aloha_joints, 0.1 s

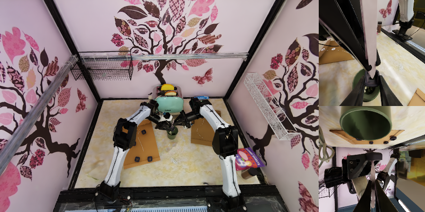R joints 17 137 125 -79 -68 89, 394 -17 183, -28 88 -37, -95 -30 -1, 9. L joints -18 139 117 -67 68 88, 395 6 130, -28 -87 -40, -95 31 0, 30. Camera -85 39 907, 65 5 -76, 8 -100 0
[-0.320, 2.420, 2.036, -1.165, 1.179, 1.532, 0.33, 0.303, 2.388, 2.174, -1.376, -1.193, 1.547, 0.10]

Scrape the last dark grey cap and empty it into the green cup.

[-0.320, 2.420, 2.036, -1.165, 1.179, 1.532, 0.21, 0.311, 2.400, 2.187, -1.316, -1.165, 1.486, 0.00]
